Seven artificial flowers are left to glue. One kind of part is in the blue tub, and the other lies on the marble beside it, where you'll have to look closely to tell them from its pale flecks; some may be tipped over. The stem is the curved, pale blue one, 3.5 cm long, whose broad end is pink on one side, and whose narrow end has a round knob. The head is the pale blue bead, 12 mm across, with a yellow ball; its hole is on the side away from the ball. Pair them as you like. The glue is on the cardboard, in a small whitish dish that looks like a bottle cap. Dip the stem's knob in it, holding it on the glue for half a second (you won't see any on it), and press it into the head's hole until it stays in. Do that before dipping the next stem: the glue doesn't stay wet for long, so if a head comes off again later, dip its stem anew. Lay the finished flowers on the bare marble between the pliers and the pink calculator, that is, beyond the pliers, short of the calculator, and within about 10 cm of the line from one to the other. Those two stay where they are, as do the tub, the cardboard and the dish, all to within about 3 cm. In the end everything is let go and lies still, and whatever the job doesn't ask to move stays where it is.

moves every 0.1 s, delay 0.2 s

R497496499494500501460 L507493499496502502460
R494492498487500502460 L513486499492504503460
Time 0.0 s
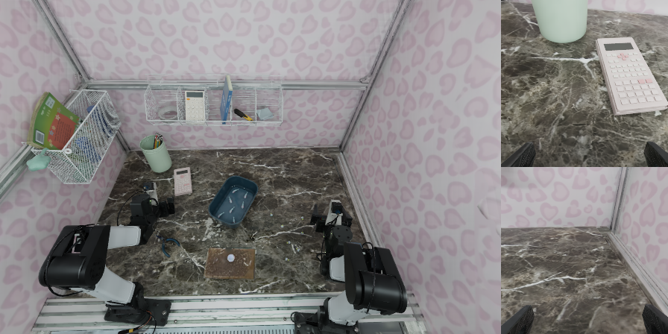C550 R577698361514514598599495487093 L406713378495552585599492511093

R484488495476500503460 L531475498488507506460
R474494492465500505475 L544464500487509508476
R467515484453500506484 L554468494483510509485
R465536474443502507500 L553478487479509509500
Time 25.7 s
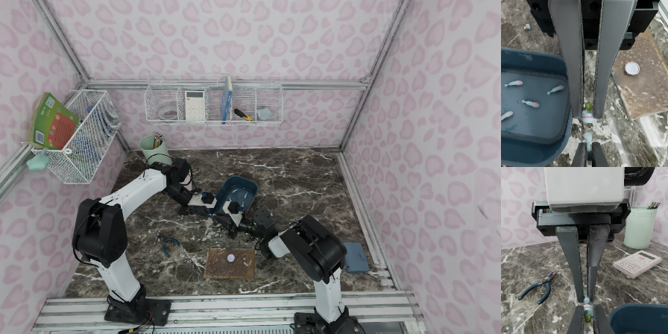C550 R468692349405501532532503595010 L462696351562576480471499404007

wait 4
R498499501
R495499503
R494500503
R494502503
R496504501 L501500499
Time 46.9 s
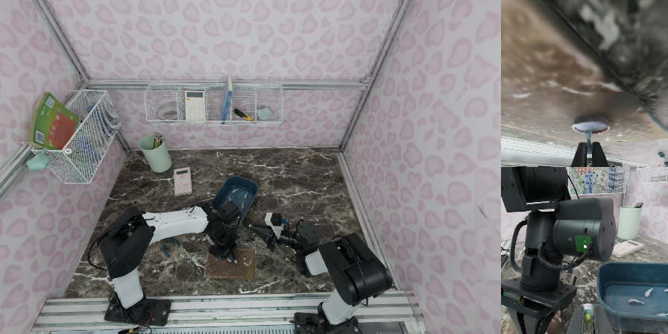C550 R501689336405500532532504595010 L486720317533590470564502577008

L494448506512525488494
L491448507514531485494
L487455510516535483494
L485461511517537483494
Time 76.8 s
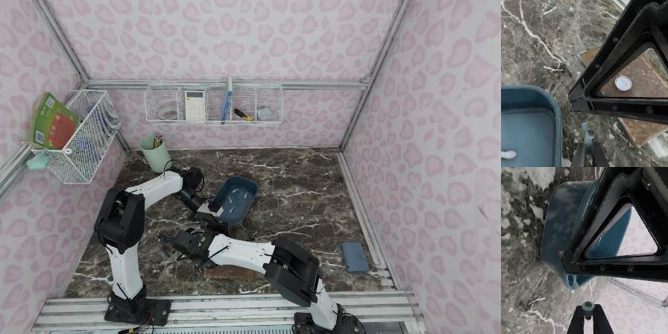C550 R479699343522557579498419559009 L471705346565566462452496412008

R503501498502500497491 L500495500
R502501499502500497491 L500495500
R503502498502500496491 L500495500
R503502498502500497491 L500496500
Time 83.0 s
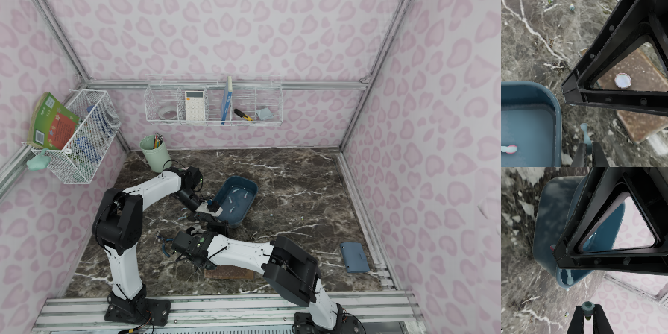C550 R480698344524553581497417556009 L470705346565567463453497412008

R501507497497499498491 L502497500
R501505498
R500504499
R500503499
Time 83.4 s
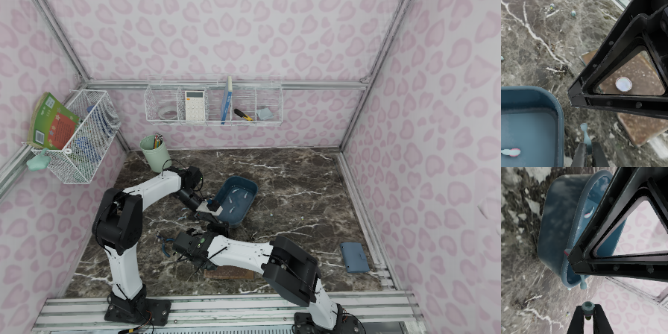C550 R480699343524555580496418557009 L471704346566565463453498412008

R500502500
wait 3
R499502502
R497503503
R498502503
R497500503
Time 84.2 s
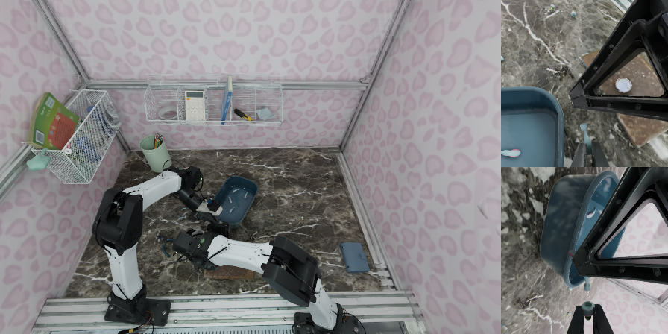C550 R480699343524555580495419558009 L471704346566565463453498412008

R497498503
R497497503
R497497503
R497497503
R497497503
R498498502
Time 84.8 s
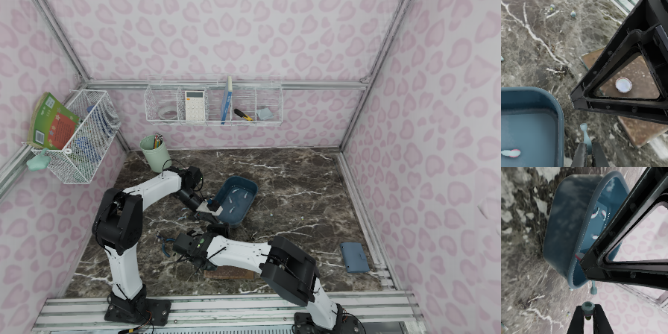C550 R480700343524555580494419558009 L471704346566565463453498412008

R498498501
hold
hold
hold
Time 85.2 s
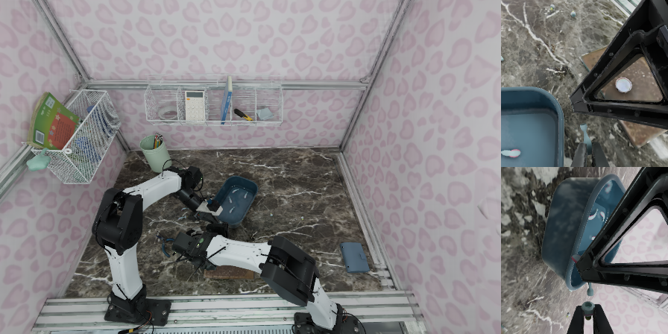C550 R479700343524555580494419558009 L471704346566565463453498412008

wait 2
R498500502
R496500504
R494500504
R494500503
R494499502500500501491 L500499500500500499494
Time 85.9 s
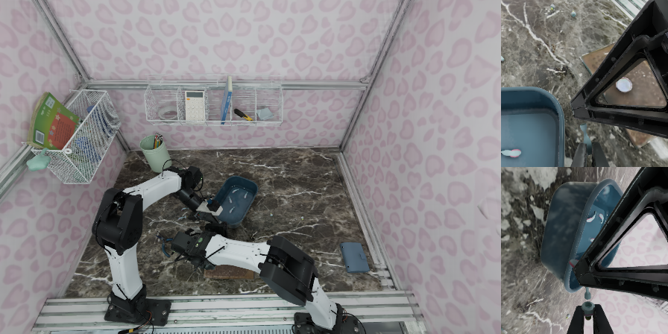C550 R479700344524555580494419558009 L471704346566565463453498412008

R495499501500500502491 L501498500
R491499501501500504491 L505495498499500497494
R487500501501499506491 L509493497499501496494
R477500501501498511491 L515487494498501492494
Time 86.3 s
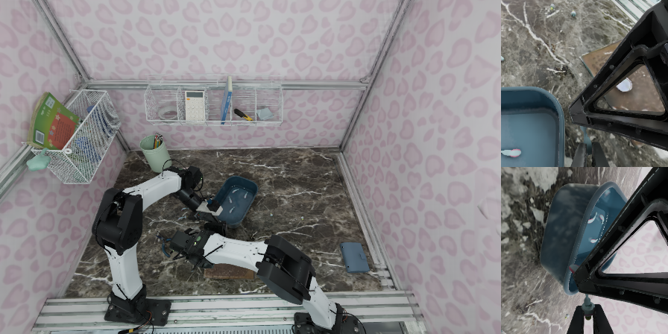C550 R478700344525555580494419558009 L471704346566566463453498412008

R468500501501497517491 L522480491497502488494
R460498500501496521491 L526474489495502484494
R449498499501495526491 L532468486494503480494
R450497500501495525491 L532468486494503481494
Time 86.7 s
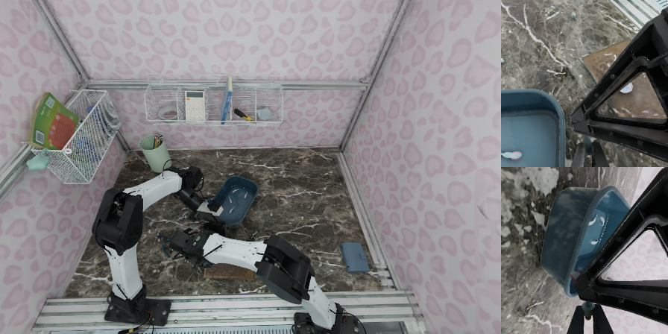C550 R477701345524556579494419559009 L471703346566565463452498412008

R450497500501495525491 L531468487494502481494
R464497501502497519491 L523477491496501486494
R477498501502498512491 L515485494497501491494
R490497502502500506491 L506493498498500496494
R502497502502501500491 L498501501499499501494
R501498502
R500498502
R499498501
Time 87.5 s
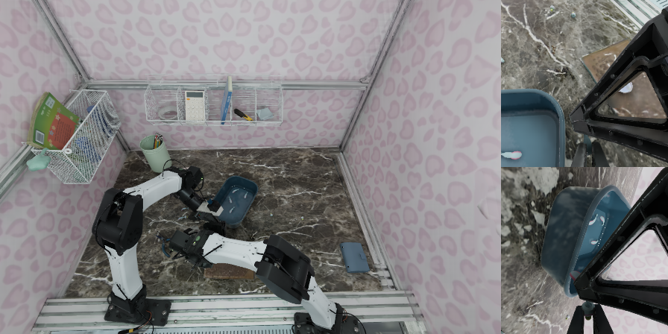C550 R477701345525556579494419559009 L471704346566565463452498412008

R499498501
R499498501
R499498501
R499498501
R499498501
R499498501
R499498501
R499498501
R499498501
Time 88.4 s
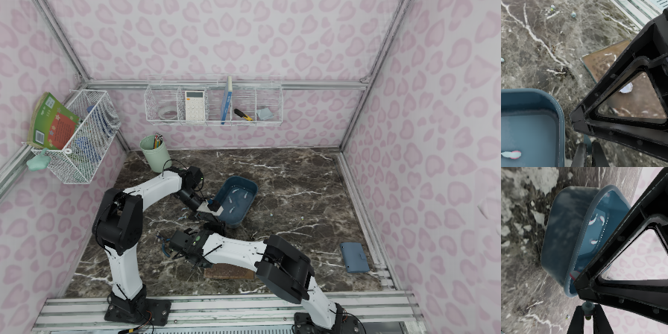C550 R477701345525556579494419558009 L471704346566565463453498412008

R500498501
R500498501
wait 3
R499499501500500501514
R499499501500500501514
R499499500500500500512
R502500499
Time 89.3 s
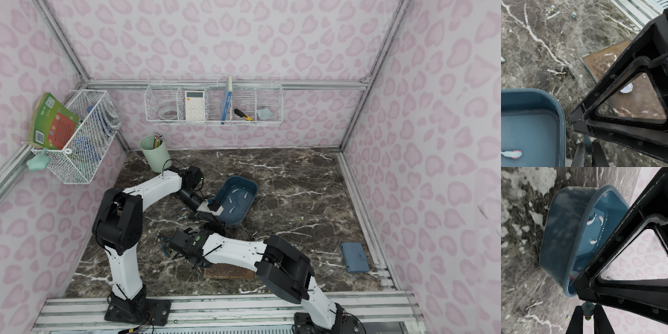C550 R477700345524555580495418558016 L471703346566565463453498412008

R503502498
R504503498
R504503498
R505502498 L499500501
R509501496 L497500502
R513500494 L495499502
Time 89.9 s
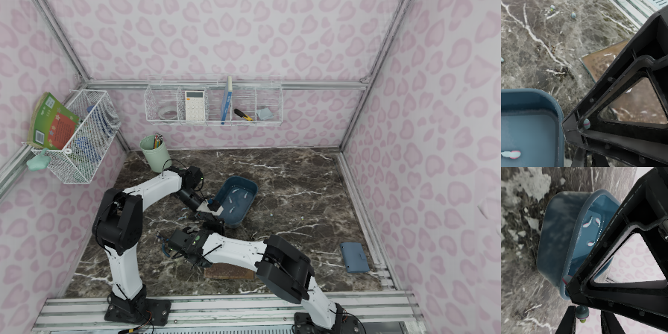C550 R476699345524555580496418557022 L471703346566565463453497412008

R525500489494501504500 L483500509500497504494
R534495486490502510500 L470500517501493509494
R545495480484503518500 L454505527501487514494
R550499478480505522500 L444511532501485519494
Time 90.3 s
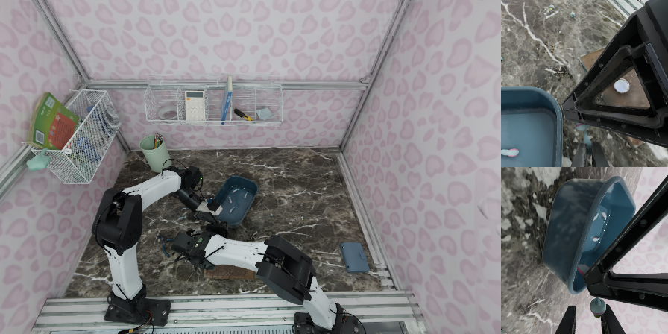C550 R483701343525557578495420560023 L468703348566566464456496410008

R551507474477505524500 L440516532501483521494
R548512471475505525500 L439518533501482522494
R546517469474505525500 L439523533500481522494
R544518468473505525500 L439526535501480522494
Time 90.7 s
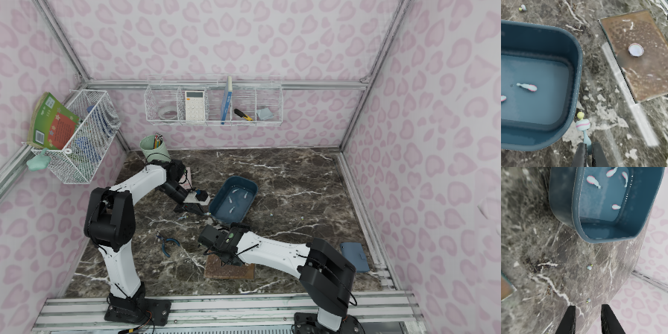C550 R501700338520572567511431571023 L454704357562575475471493405008

R542518467473505525500 L439530537502478521494
R541518466472503524500 L440532538503477520494
R539518464471503524500 L442535539505476520494
R538518462469502523500 L443539539506474519494
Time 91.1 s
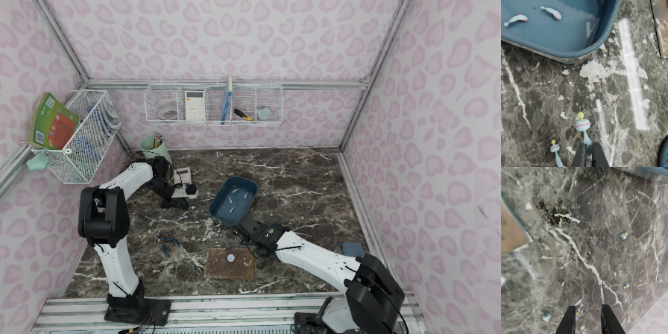C550 R522704331508589544537456582023 L434710368550586489497489401008

R527516464469501522500 L456538531505478516494
R517514467470499521500 L468537521504481514494
R501510473479495517500 L481527513503488510494
R492506478486493513500 L488518509503492507494
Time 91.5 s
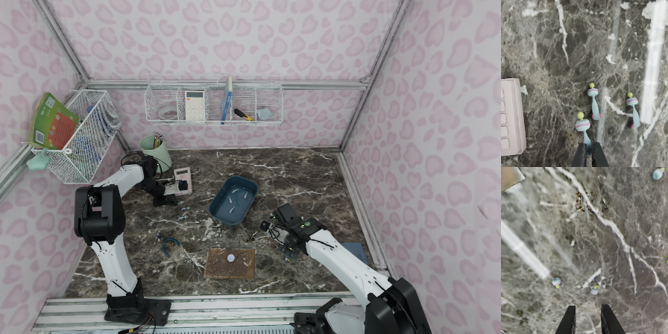C550 R538707325496598519553485584023 L420719376539592503520495402008

R487502485492493510500 L491511508502496505494
R488501488495494508500 L493509505501498504494
R489501491496495506500 L494509503501498504494
R490501492497496506500 L494509503501498504494
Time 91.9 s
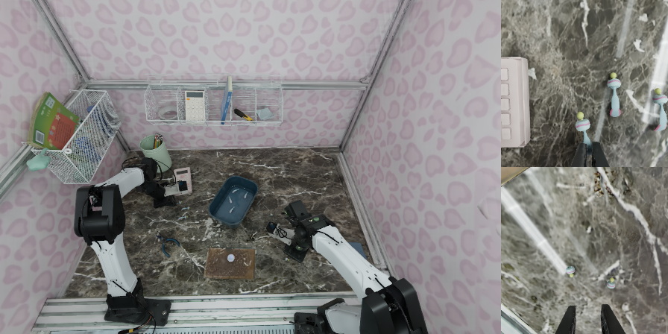C550 R538709322489599511552496586023 L419721378536593506525497403008

R493501493497497505500 L495508502500499503494
R495501495498498503500 L497506500
R498501496 L498504500
R499502497
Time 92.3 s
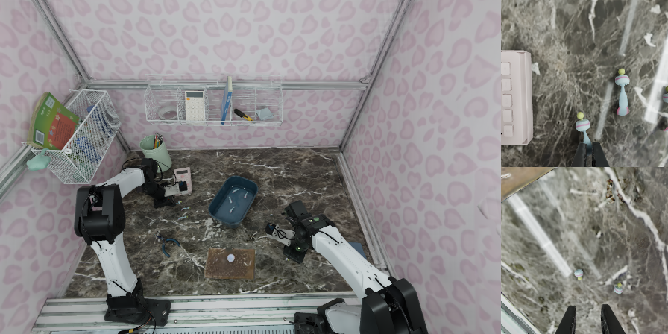C550 R536709321485598508549501587023 L418723378534594507527498404008

R501501498
hold
hold
hold
